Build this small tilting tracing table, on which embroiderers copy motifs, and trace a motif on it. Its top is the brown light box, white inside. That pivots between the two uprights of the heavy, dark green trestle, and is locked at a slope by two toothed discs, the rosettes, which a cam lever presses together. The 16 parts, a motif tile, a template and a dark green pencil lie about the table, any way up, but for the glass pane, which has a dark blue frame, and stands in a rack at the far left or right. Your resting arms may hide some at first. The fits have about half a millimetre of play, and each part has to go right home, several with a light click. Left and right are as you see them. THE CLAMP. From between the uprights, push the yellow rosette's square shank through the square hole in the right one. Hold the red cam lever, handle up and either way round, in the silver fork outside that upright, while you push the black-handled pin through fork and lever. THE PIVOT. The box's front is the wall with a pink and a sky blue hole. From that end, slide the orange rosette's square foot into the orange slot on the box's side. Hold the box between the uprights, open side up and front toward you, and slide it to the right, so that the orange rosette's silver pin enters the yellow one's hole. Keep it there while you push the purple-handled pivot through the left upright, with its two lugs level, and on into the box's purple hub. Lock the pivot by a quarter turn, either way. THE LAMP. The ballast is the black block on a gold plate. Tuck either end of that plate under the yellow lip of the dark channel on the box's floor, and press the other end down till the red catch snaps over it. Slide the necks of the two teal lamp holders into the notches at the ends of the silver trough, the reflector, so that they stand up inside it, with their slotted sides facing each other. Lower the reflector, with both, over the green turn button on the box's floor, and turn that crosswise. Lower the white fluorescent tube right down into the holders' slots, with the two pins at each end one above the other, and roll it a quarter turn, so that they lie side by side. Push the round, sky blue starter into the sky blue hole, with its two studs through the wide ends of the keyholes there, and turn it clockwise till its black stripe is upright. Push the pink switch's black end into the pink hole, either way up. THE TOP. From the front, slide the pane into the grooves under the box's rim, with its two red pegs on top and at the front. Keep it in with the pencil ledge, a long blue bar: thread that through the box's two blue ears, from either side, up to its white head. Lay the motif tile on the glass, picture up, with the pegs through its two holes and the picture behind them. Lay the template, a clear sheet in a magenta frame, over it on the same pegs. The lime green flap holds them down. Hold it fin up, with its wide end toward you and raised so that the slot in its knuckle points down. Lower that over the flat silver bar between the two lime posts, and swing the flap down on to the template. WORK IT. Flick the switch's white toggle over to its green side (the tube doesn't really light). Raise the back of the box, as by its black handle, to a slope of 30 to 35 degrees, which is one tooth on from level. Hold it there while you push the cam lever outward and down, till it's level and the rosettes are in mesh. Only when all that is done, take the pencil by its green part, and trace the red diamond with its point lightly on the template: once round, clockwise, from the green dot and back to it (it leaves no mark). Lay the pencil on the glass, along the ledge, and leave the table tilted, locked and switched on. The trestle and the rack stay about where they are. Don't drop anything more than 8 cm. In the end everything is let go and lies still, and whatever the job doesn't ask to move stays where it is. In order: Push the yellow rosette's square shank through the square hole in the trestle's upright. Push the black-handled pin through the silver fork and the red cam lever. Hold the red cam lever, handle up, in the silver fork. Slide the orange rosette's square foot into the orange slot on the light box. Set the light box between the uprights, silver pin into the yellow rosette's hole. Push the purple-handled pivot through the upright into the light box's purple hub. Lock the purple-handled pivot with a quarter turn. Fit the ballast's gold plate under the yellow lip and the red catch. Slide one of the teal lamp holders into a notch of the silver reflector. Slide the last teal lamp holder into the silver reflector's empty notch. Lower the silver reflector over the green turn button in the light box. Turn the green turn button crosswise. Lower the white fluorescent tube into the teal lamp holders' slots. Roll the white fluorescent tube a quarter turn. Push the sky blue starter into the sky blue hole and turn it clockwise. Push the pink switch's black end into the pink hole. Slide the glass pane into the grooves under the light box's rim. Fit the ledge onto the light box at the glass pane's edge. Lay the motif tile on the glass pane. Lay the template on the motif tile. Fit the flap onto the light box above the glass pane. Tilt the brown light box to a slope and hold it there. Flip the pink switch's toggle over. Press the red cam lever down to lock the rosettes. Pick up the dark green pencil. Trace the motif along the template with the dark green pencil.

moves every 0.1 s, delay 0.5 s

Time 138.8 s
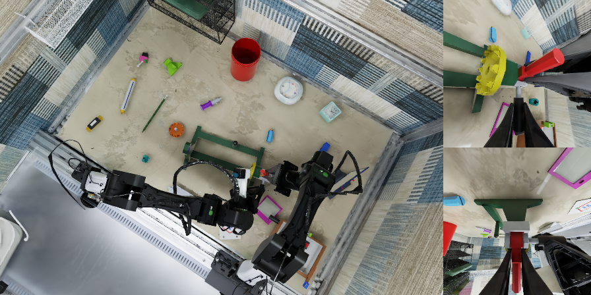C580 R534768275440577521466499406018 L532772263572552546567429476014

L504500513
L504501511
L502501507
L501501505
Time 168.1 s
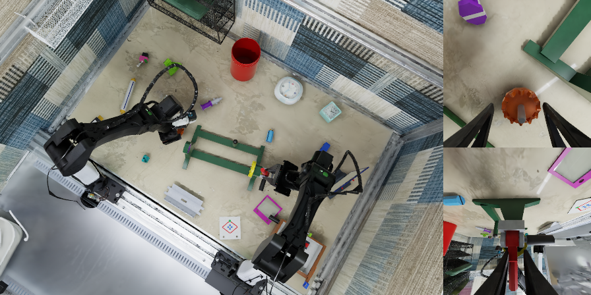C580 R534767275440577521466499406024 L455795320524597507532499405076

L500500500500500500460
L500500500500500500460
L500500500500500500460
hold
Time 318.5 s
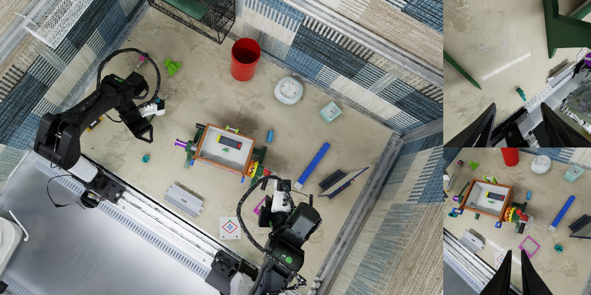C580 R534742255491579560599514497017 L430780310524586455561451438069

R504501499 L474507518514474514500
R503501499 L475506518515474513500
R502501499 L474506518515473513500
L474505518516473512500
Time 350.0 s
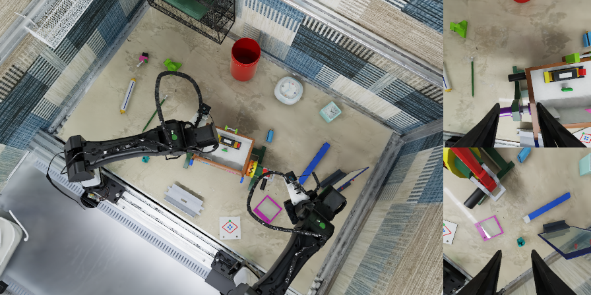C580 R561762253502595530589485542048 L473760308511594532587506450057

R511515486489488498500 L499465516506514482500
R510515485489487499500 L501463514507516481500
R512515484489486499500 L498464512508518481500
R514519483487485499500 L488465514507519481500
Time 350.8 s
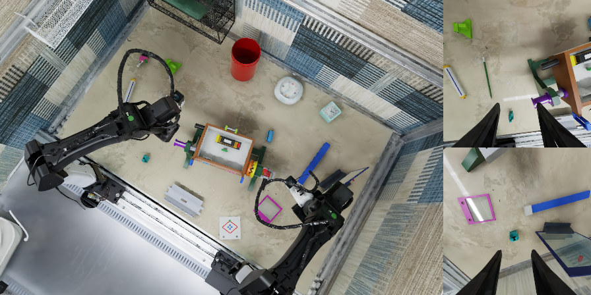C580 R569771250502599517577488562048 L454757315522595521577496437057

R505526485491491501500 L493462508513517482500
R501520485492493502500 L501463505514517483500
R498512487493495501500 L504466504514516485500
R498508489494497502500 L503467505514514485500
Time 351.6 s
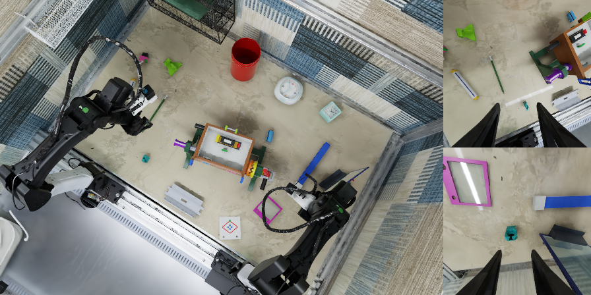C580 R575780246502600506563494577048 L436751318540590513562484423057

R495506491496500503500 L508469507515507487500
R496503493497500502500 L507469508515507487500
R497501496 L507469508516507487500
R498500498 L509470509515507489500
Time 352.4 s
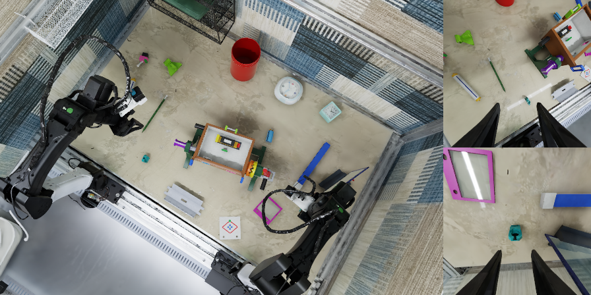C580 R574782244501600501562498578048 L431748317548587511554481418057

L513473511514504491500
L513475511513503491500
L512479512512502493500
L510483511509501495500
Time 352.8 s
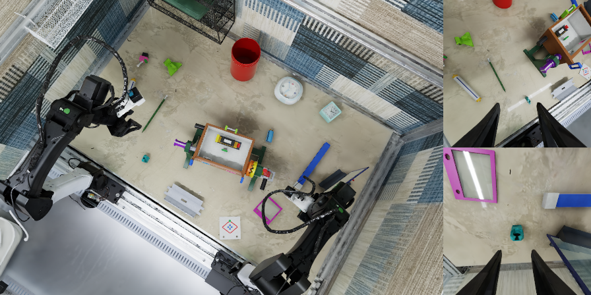C580 R574783243501600500562499578048 L430747316549586511552481416057

L507488509506501496500
L504493506504500498500
L502498503
hold
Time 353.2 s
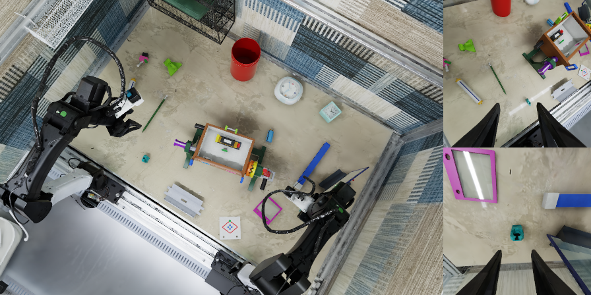C580 R574783243501600500562499578048 L431744317554583515549484414057

hold
L498502500
L498502500
L498502500
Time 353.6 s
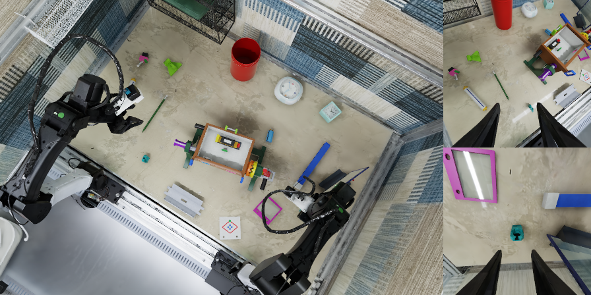C580 R574783243501600500562499578048 L433740319557580520547487413057

L498502500
L499502500
L499502500
L499502500
L499502500
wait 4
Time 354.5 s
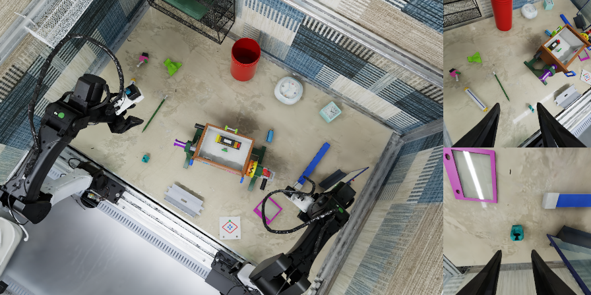C580 R574783243501600500562499578048 L433740319557580520547488413057

hold
R500511501
R500520501
R501524501
R503523503
R505519505
R505516505
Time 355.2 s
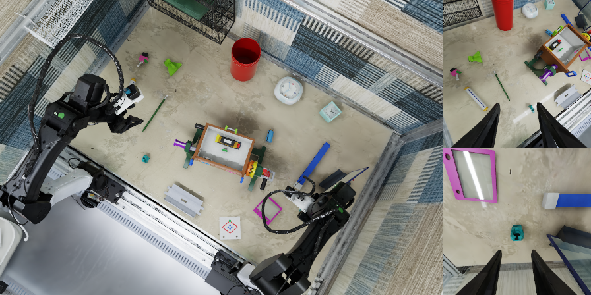C580 R574783243501600500562499578048 L433740319557580520548488413057

R505511504
R504510504
R503510503
R502510502
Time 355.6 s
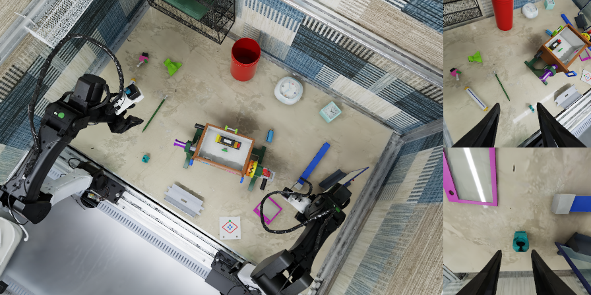C580 R573790242500600499562501578048 L433740319557580520548488413057

R502511502
R502511502
R502510502
R502508502
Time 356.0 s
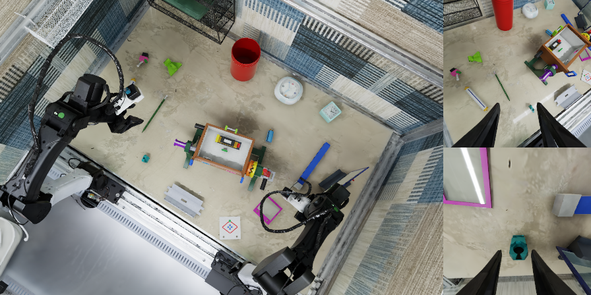C580 R574792243501600500562499578048 L433740319557580520548488413057

R502505502
R502504502
R501504501
R501504501
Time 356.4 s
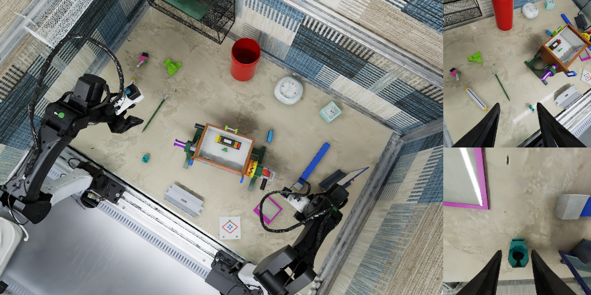C580 R574795243501600500562499578048 L433740319557580520548488413057

R500503501
hold
hold
hold
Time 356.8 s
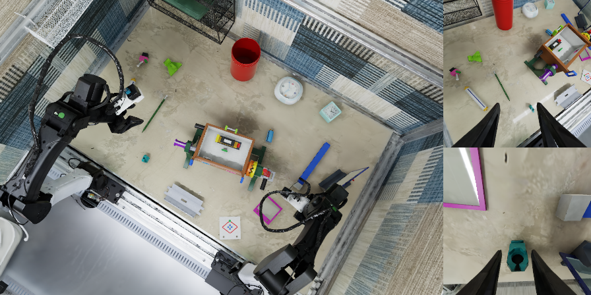C580 R574795243501600501562499578048 L433741319557580520548488413057

R500500500500500500460
R500500500500500500460
R500500500500500500473
R500500500500500501474
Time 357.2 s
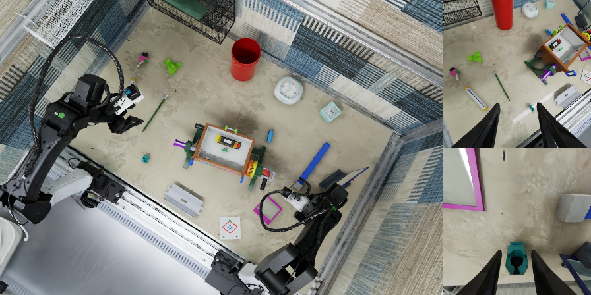C580 R574796243501600501562499578048 L433741319557580520548488413057

R500500500500500501474
hold
hold
hold
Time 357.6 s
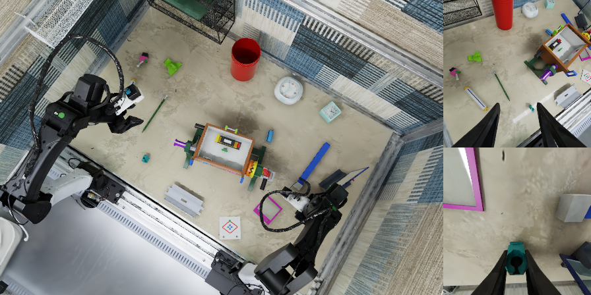C580 R574796243501600501562499578028 L433741319557580520548488413057

hold
R499490500 L503496498495499501460
R499480500 L506492496490499502460
R496466501502501500490 L514490491485497502462
R494454502503501498490 L519488487483495501483
R493456501504501498490 L516491486485495501500
R488452499505503497490 L516498483485494501500
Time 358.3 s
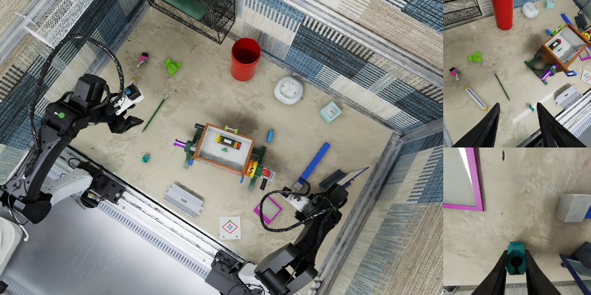C580 R574796243501600500562499578028 L433741319556580519548487413038

R482452498506503498490 L519504480485493500500
R477449498506504498490 L523507477484492500500
R482459500505503498490 L517505484488494500500
R479462501506503498490 L517512484489493500500
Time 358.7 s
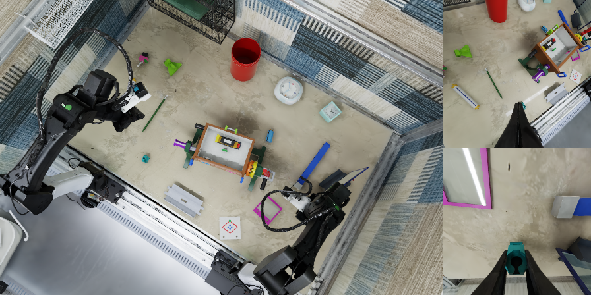C580 R573788243499600501563500578028 L439740316553584507549475417000

R473465501505504499490 L519516481489492499500
R466461502506504499490 L523520474488492499500
R460463505506503500490 L523519473489492497500
R458467507505502500490 L521516474491491496500
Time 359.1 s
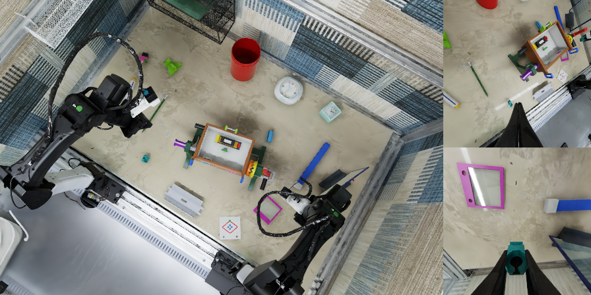C580 R568777243500600505565496576028 L445742308552586496552465422000

R457472510504502501490 L520515474492491495500
R471479507503503500490 L516505485496493494500
R471481507503503499490 L515506485496493494500
R468483507503503499490 L514509482495493494500
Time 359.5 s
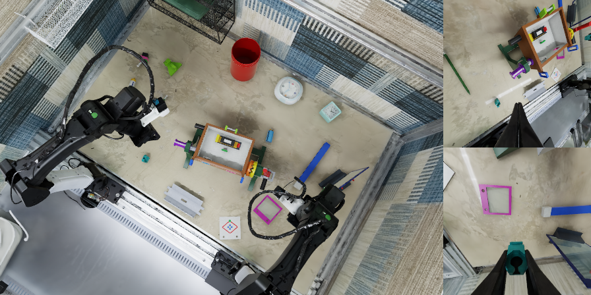C580 R559769244499600509566494575028 L450750299549586487557457430000

R459482510503501499490 L513516474493493495500
R471483506503502498490 L511508482496494495500
R472486504502503498490 L511507484495493495500
R469486504502502498490 L511509482495493494500
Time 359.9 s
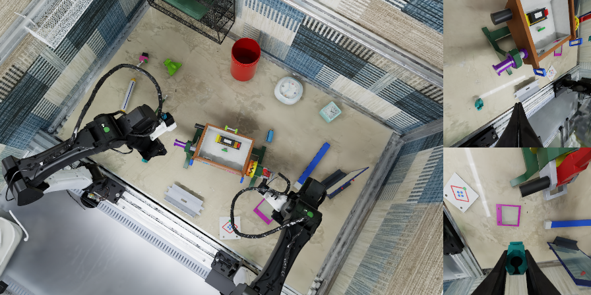C580 R548765246497600508565496576028 L453757291549585482560452436000

R461486506502500498490 L508516474493494495500
R472486503503501497490 L508510482495495496500
R474487501503503497490 L508507486496494495500
R471488500503502497490 L509506485496494494500
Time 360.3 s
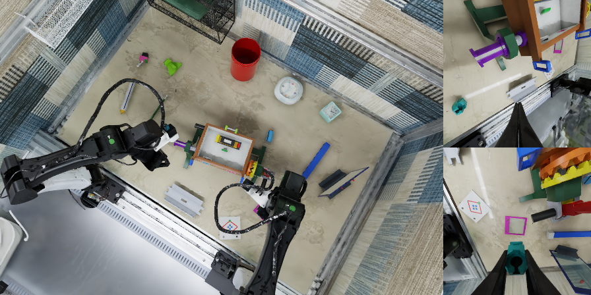C580 R536763249495600507563498578028 L454763282549584477562447442000

R463489500503500496490 L504513479494494495500
R474489500504501497490 L505507485495495496500
R476492497504502496490 L506504490496495495500
R473494495503502496490 L507503491497495495500
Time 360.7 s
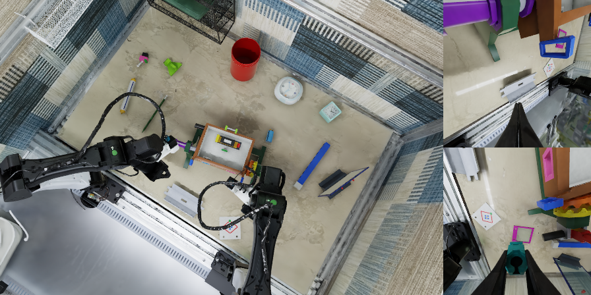C580 R524763250493600503561501579028 L455770273550582472564443449000

R464497493503500496490 L504508487496496496500
R475497494503501497490 L504504491497496496500
R478503492503503497490 L505507494497496496500
R476508491503502496490 L506511494498496495500
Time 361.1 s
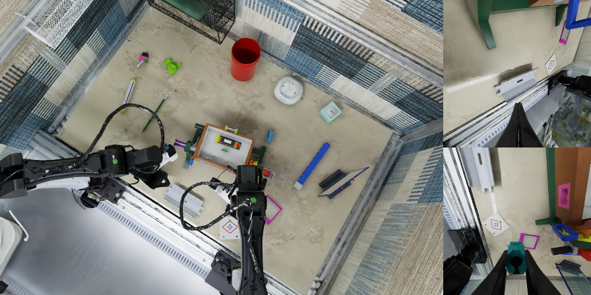C580 R513763250494600501558503581028 L453776266550580468566440454000

R468512489503500496490 L503518491497497496500
R477506495505501497490 L505512494498497496500
R483513498506503498490 L509502500499497495500
R485521498506503498490 L512494503501498494500
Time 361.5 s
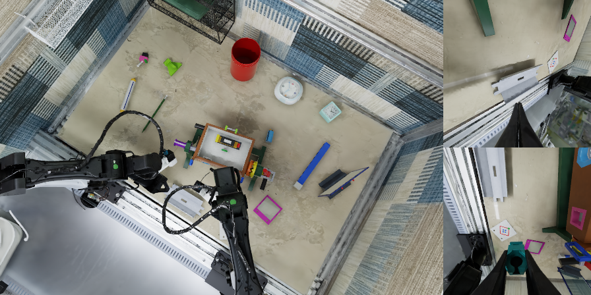C580 R502763247495600499556503583028 L452781262550579465568439459000

R482528495505501498490 L510494503501498495500
R484519500506501499490 L507496503501499497500
R491517506507502500490 L506497503501499497500
R496517508507503500490 L505498502
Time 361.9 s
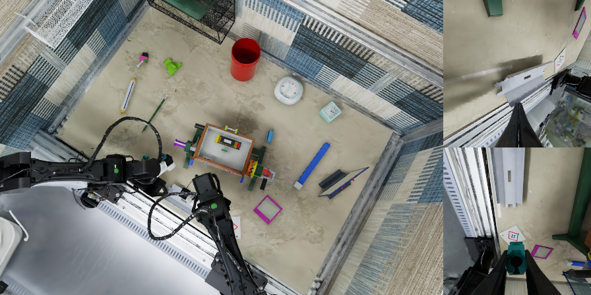C580 R492768243498600497553504585028 L450787259551578464568438462000

R498518506507502499490 L503498502
R497516506506501499490 L502499501
R497512507507500500490
R498510507506500500490
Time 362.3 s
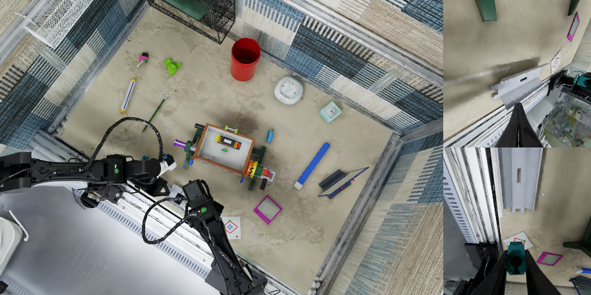C580 R488776239500600496552504585028 L452786259553577464567436462000

R499508507506500500490
R498507506506500500490
R498508506506500500490
R499508505505500499490
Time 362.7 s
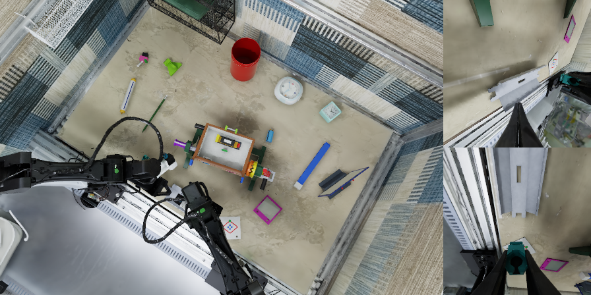C580 R487782238500600496553503584028 L453785259554576465566435462000

R499505506505500499490
R499502506505500499490
R499499506505500500490
R500499505505500499490
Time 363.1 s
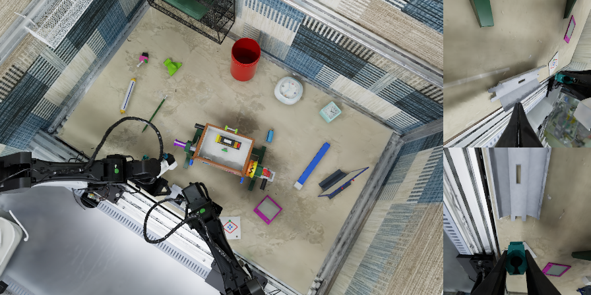C580 R487785238500600497553503584028 L453785259554576465566435462000

R501499505505500499490
R501499505505500499490
R501498504504500500490
R500497504504500500490
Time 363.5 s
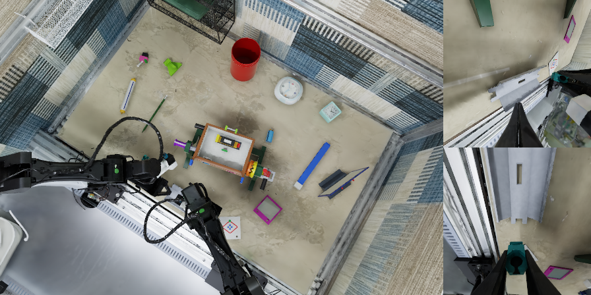C580 R487787238500600497553503584028 L453786259554576465566435462000

R500497503
R500497502
hold
hold
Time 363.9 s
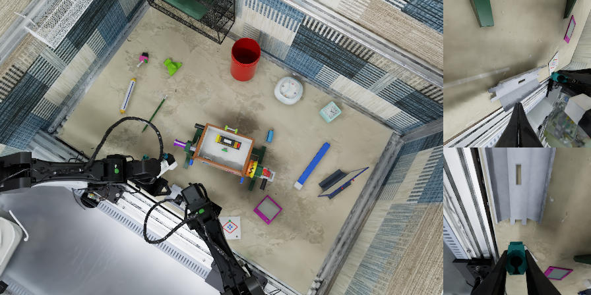C580 R487787238501600498553501585028 L453786259554576465566435462000

hold
hold
hold
hold
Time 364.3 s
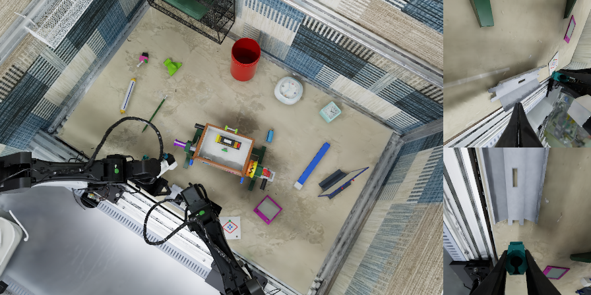C580 R487786239500600501553499585028 L453786259554576465566435462000

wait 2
R500506499 L500507500
R500512499 L501515500
R500517499 L503520499
R499517501 L502522498
R498514503 L504516498
R497513504 L505512498
R497512503 L505510499
R497512502 L503510499
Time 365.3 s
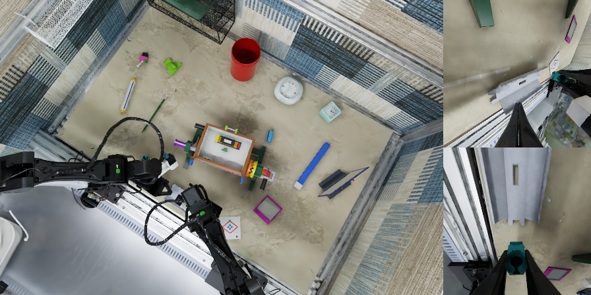C580 R487789238501600501553499585028 L453789259553577465567436462000

R497512502 L501510499
R496512502 L500509499
R497510502 L499509500
R498507501 L499509500
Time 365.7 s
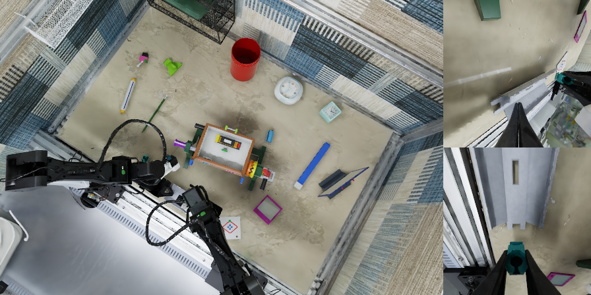C580 R487792239500600502553498585028 L454793259553577464567436462000

R499505500 L498508500
R500505500 L497506500
R500505499 L497504500
R500505499 L497504500
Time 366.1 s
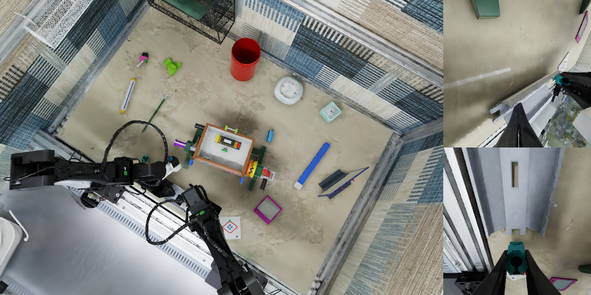C580 R486794239500600502553498585028 L455795258554576464566435462000

R500504499 L496504500
R500502499 L496505500
L496504500
L498502500
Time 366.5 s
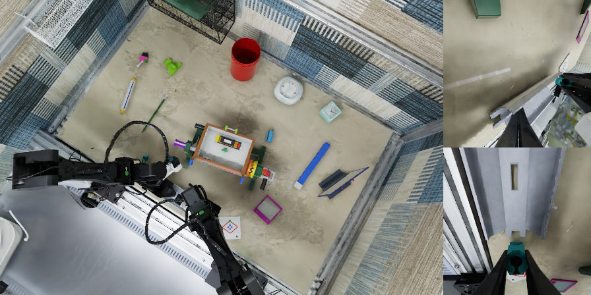C580 R486794240500600503553498585028 L455796258554576464566435462000

L498502499
L498502499
L498502499
L498502500
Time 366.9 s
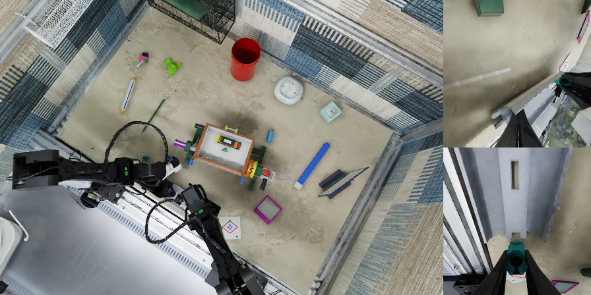C580 R486795240500600502553499585028 L455796258555576464566435462000

L497502500
L498502500
L498502500
L498502500
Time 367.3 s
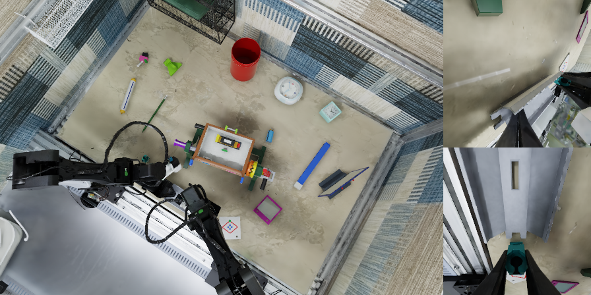C580 R486795240500600502553499585028 L455796258555575465565434462000

L498502500
L498503500
L498503500
L498503500
L498503500
L498503500
L498503500
L497503500
L497503500
L497503500
L497503500
L497503500
L497503500
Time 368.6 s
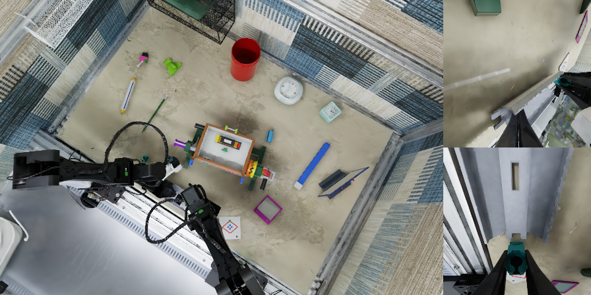C580 R486795240500600502553499585028 L455797258556575464565434462000

L497503500
L497503500
L497503500
L497503500
L497503500
L497503500
L497503500
L497503500
R498501501500501501490 L497503500
R496501502 L497503500
R494500504 L497503500
R492500506 L497503500
R492498507 L497503500
R493497508503501502490 L497503500
R494497507503500502490 L497503500
R495498507503500502490 L497503500
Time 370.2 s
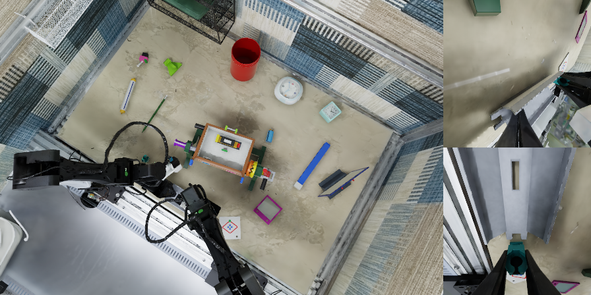C580 R486796239501600500554499584028 L455797258556575464565434462000

R495498507502500502490 L497503500
R495498507502500502490 L497503500
R496499506 L497503500
R496499506 L497503500
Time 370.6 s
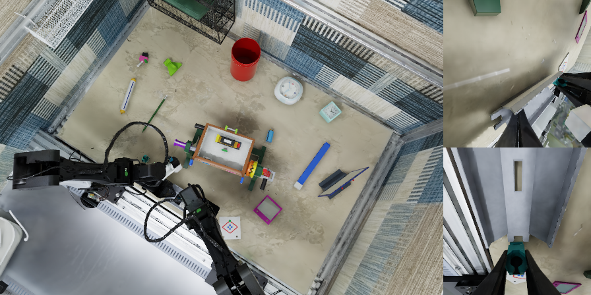C580 R485796239502600500554499584028 L455797258556575464565434462000

R497499504 L497503500
R498500503 L497503500
L497503500
R500501500 L497503500
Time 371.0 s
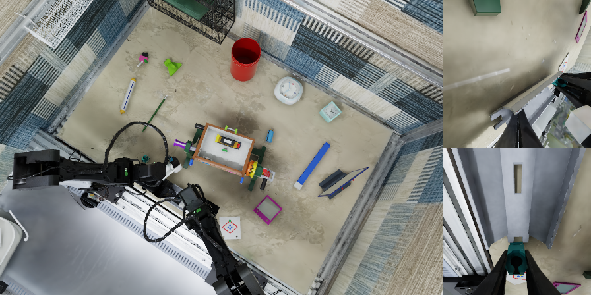C580 R485796240501600501554499584028 L455797258556575464565434462000

R500501499 L497503500
R500502499 L497503500
R499501500 L497503500
R498500500 L497503500
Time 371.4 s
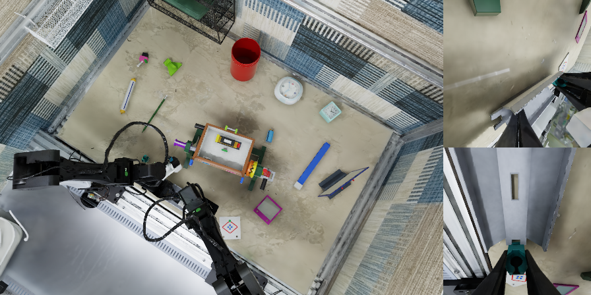C580 R484796241500600502554498584028 L455797258556575464565434462000

R497500501 L497503500
R497499501 L497503500
R498499500 L497503500
L497503500
L497503500
L497503500
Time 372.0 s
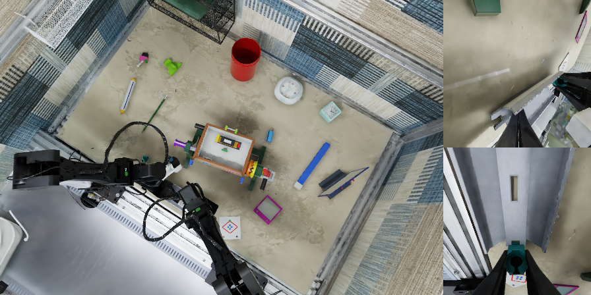C580 R484796241500600502554498584028 L455797258556575464565434462000

L497503500
L497503500
L497503500
L497503500
L497503500
L497503500
L497503500
L497503500
L497503500
L497503500
L497503500
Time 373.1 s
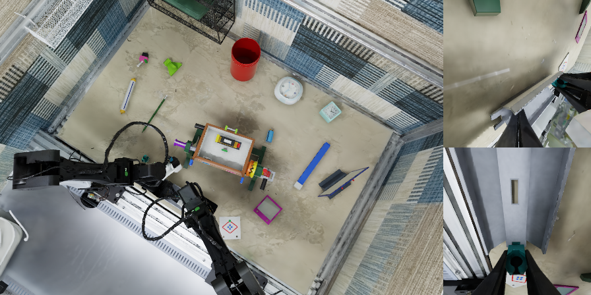C580 R483796241500600501554499584028 L455797258556575464565434462000

L497503500
L497503500
L497503500
R497500501 L497503500
R495500503500501500490 L497503500
R495500503 L497503500
R494500505 L497503501
R492500506 L497503501
R493500506 L497503501
R493500506503500502490 L497503500
R494500507503500502490 L497503500
R494500507503500502490 L497503501
R494500507503500502490 L497503501
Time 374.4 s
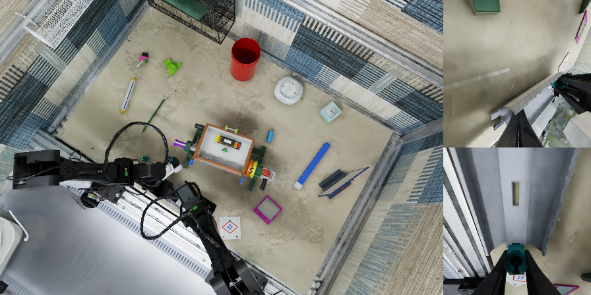C580 R482796241501600499554500584028 L455797258556575464565434462000

R494500507503500502490 L497503501
R495500506503500502490 L497503501
R495500506502500502490 L497503501
R495500506502500502490 L497503501
R498500503 L497502501
R498500503 L497502501
R498500503 L498502500
R498500503 L498502500
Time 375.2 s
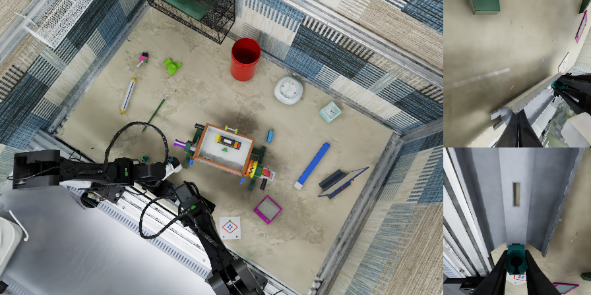C580 R481796241502600500554499584028 L455797258556575464565434462000

R498500503 L498501500
R498499503 L498502501
R498500502 L498502501
R498500502 L498501501
R499500502 L498501500
R499500502 L498501500
R499500502 L498501501
R498500502 L498501501
R498500502 L498501501
R498500502 L498501500
R499500502 L498501500
R498500502 L498501501
R498500502 L498501501
R499500501500500501514 L498501501
R500500500500500500511 L498501500
R500500500500500500510 L498501500
R509502490496500496500 L498501500
R517504482493500492500 L498502500
R520505478491500490500 L498501500
